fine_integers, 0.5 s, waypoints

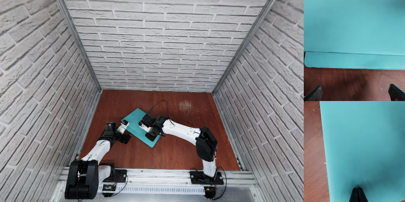R 241 56 85, 12 19 -98, 83 -56 0, 0. L 269 243 46, 53 -37 -76, -52 -85 5, 91. Camera -99 65 918, 62 -1 -79, 2 -100 3
24070,5621,8486,-26643,-14216,-2975,0,26936,24335,4619,26534,-7141,9483,9080

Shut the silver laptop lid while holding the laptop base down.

22910,6704,3643,-27244,-14070,-1864,0,26601,25071,5880,27706,-3090,8335,9140
